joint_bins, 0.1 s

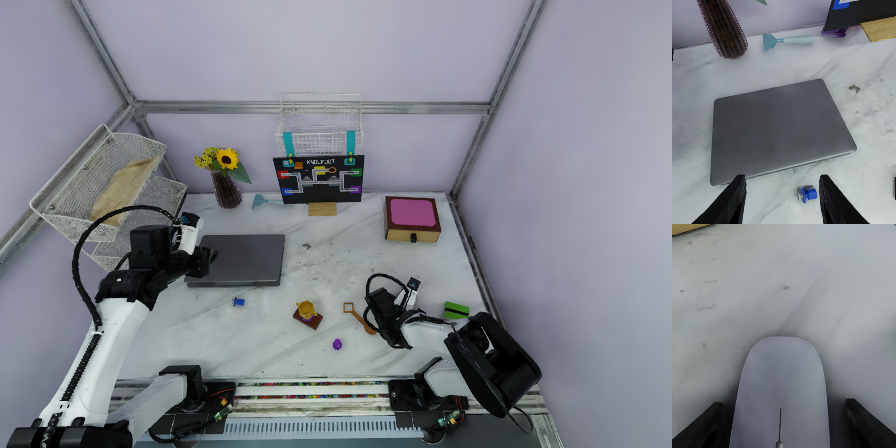R joints 33 76 17 -5 44 55, 245 -279 13, 64 -40 -66, -54 -84 0, 84. L joints 1 57 58 -44 9 9, 298 281 235, 73 -16 -67, -21 -98 0, 48. Camera -130 -54 881, 63 -1 -78, -1 -100 1

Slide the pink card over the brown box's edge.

128 127 129 126 128 128 236 128 128 128 128 128 128 134
